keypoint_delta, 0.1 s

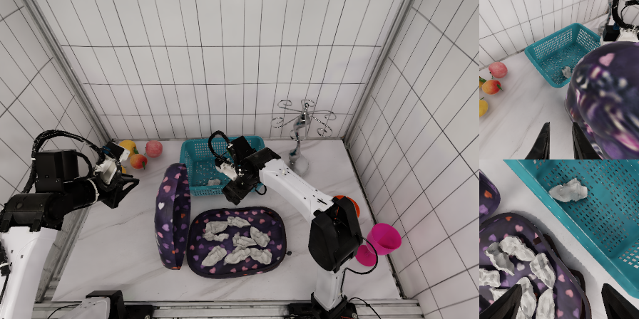R -11 721 473, -27 93 25, 62 -3 78, 81. L -293 555 394, 44 60 67, 84 -1 -54, 20. Camera 887, 0 76 64, 100 0 0

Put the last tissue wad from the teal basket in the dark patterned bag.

R505495553487486562521493506 L500500500496500502504500498
